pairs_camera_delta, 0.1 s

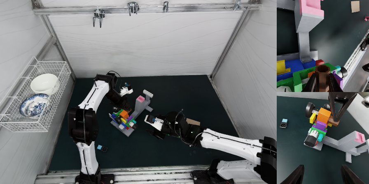R 63 174 771, -71 -2 70, 37 -86 36, 64. L -66 97 843, 56 61 56, 66 8 -75, 24. Camera 875, -1 -64 -77

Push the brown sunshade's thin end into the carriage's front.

R: grip=+1 | L: position x=-5 y=+7 z=-3 rotation rx=-1.4 ry=-1.5 rz=+1.2 grip=-12
